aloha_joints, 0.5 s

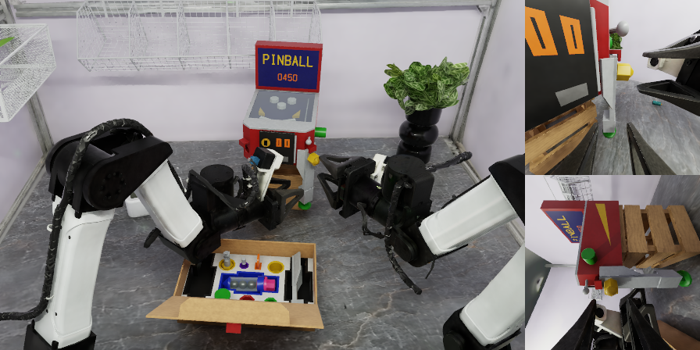R joints 24 78 18 59 -11 91, 335 -124 191, 83 56 -1, -1 0 -100, 40. L joints -41 115 44 68 15 2, 351 -63 130, 55 -83 -6, -83 -55 0, 35. Camera -357 22 678, 81 -3 -58, -4 -100 0
[-0.721, 2.003, 0.769, 1.186, 0.265, 0.027, 0.38, 0.420, 1.354, 0.315, 1.031, -0.194, 1.581, 0.45]

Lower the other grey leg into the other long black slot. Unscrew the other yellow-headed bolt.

[-0.729, 2.046, 0.830, 1.169, 0.265, 0.028, 0.39, 0.421, 1.435, 0.345, 1.097, -0.189, 1.541, 0.45]
